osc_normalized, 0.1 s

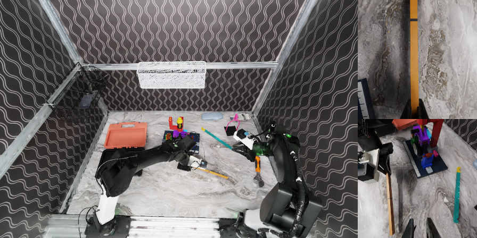R 300 -288 222, 38 70 -61, 89 -45 4, 16. L 280 -85 61, 6 -41 -91, -94 29 -20, 7. Camera -82 -44 870, 66 4 -75, 3 -100 -3

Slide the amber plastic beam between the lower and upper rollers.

[-0.006, 0.037, 0.004, 0.023, 0.023, 0.019, 0.64, 0.001, 0.053, 0.049, -0.004, -0.062, -0.014, 1.00]
